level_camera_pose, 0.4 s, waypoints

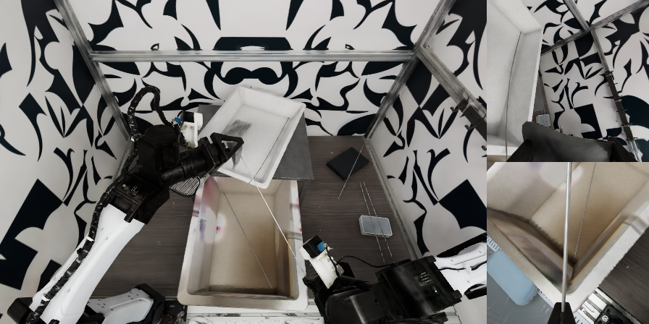R 157 622 138, -47 80 38, 77 16 62, 2. L -20 462 398, 78 22 59, 42 -87 -24, 61. Camera 903, 1 79 61, 100 -1 0
R539655285453580538577516562002 L495615349578522559542413476061

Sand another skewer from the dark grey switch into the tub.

R539655285451578538576516563000 L503620337580519557540413472056
